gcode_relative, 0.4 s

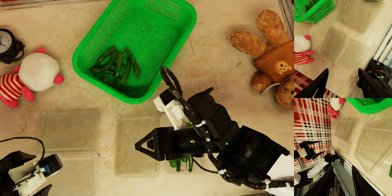R 201 1 177, 6 83 -56, 7 -56 -82, 47. L 168 247 185, 29 -25 -92, -90 -40 -18, 72. Camera 152 4 749, 27 -3 -96, -12 -99 0

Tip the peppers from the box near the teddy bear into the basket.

T1 G91 G1 X-17.2 Y-19.1 Z-12.9 A-11.8 B-7.3 C9.5 S47.7
T2 G91 G1 X0.0 Y0.0 Z0.0 A0.0 B0.0 C0.0 S71.8
